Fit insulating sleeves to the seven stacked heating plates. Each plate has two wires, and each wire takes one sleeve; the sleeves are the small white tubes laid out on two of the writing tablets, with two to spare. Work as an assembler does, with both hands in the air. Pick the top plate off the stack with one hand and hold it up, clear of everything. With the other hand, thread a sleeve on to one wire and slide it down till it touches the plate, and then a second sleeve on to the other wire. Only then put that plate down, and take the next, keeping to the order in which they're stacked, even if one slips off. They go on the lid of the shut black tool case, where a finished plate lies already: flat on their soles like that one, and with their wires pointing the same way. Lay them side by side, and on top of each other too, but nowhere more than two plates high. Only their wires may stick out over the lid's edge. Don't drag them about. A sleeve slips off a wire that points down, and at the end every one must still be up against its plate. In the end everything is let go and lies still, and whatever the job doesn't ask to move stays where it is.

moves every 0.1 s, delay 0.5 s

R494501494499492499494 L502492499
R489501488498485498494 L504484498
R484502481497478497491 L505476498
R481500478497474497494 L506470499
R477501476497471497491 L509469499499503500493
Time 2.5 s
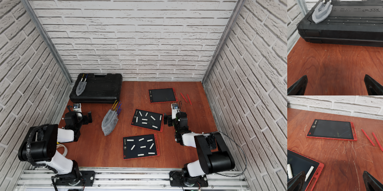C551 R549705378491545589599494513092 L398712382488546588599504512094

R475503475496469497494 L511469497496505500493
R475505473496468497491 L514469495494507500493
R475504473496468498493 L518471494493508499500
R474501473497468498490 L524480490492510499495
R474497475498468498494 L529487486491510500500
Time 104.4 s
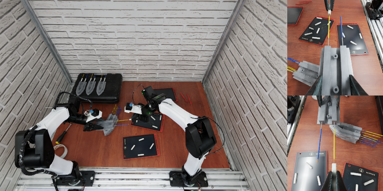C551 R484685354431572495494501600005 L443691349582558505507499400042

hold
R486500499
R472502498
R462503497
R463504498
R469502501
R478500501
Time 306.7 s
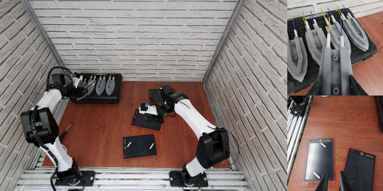C551 R505677348430572495493500600017 L398686415529568567594491468042

L465501541507481508490
R502500501 L467503537508485508490
R503500501 L470501533508489507490
R503500501 L473496529509492507490
R503499500 L478492523509493507490
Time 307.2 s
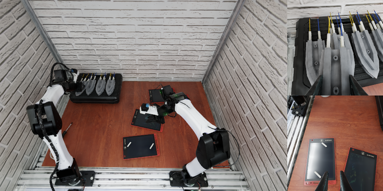C551 R505677347430571494493501600017 L389692428513571570599493489042

R502499500 L481490518509494508490
R502499500 L482489515509494508490
L482491515509494508490
R502499501 L482494513509494507490
R502499501 L483497512508494507490
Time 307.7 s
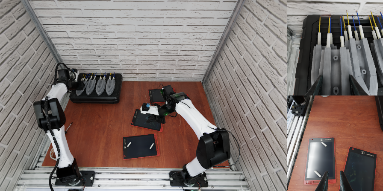C551 R506677348430572494493501600017 L385699434509572569600493495042

R502499501 L483500510507494507490
R502498501 L484501510506494507490
R501498500 L484501510506494507490
R501498501 L483502510506494507490
R502498501 L484502509506494507490
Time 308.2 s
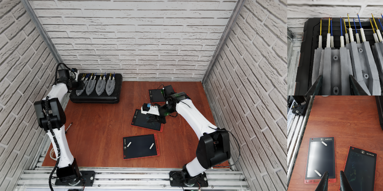C551 R507677348430572495493501600017 L385698436508570571600494495042

R503498501 L484502509506494507490
R503498501 L484503508505494506490
R502498501 L484504507504494506490
R502498501 L485505506504494506490
R502498501 L485505506504494506490
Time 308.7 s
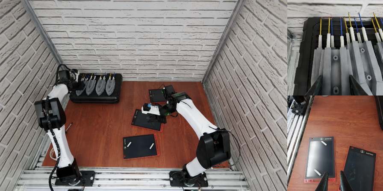C551 R508677348430571495493501600017 L385700436508569572600494495042

R501498501 L485505506504494506490
R500498501 L485505505503494506490
R500498501 L485504505503494506490
R500498501 L485504505503494506490
R500498501 L485504505503494506490
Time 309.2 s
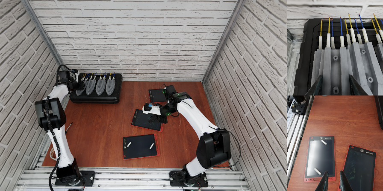C551 R509677348430571495493501600017 L384700437508568573600495495042

R499497501 L486504504502495505490
R499497501 L488503503501496504490
R499498501 L491503501500497503490
R499498502 L494502500
R499498501 L496502499
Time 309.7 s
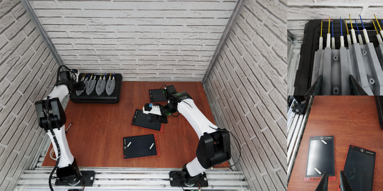C551 R509677348430571494493501600017 L383700437505566575600497496042

R500498501 L498501499
L499501499
hold
hold
hold
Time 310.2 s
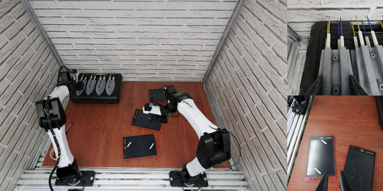C551 R509677348430571495493500600017 L381701438501565576600500499042

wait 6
L500500499500500500514
hold
L500500499500500500516
L501498500
L503497502
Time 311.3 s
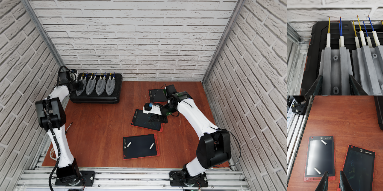C551 R509677348430571495493500600017 L381701438501566576600500499042

L504497502
L503497502
L503497502
L502491501
L502484501
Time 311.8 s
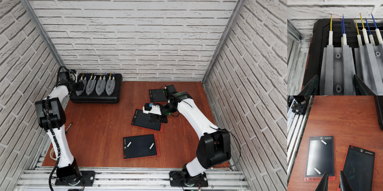C551 R509677348430571495493500600017 L380702438500567575600500500057

L501470501
L501455500
L504444485
L508441467
L511452452
L511458449
L511469452
L510478455
L508481460
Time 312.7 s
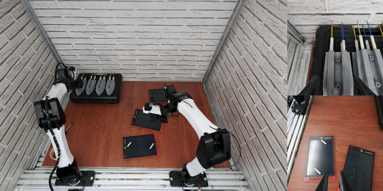C551 R509677348430571495493500600017 L380693435500567574600500500057

L505478466504500501500
L504475473506501501500
L502476484506501501500
L502479486505501501500
L502482488505501501500
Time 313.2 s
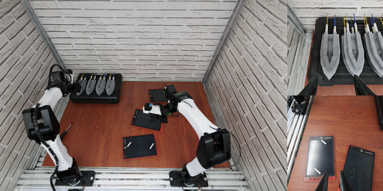C551 R509677348430571495493500600017 L386686414501570572600499500057

L503484485504501501500
L503482487504501501500
L502481489505501501500
L502482489505501500500
L502485488504501500500
